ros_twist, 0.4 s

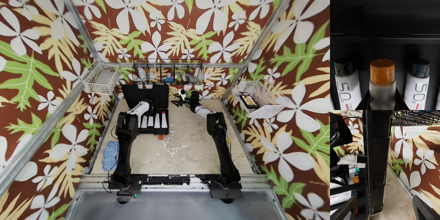R 599 -15 157, 29 96 -4, 96 -29 7, 79. L 497 187 46, 28 1 -96, 2 -100 -1, 30. Camera -45 63 797, 63 0 -78, 0 -100 0

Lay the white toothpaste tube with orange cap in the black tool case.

right_twist: {linear: {x: -0.002, y: 0.000, z: 0.000}, angular: {x: -0.01, y: 0.01, z: 0.00}}
right_gripper: {position: 0.079}
left_twist: {linear: {x: -0.011, y: 0.003, z: -0.038}, angular: {x: 0.02, y: 0.04, z: 0.02}}
left_gripper: {position: 0.024}
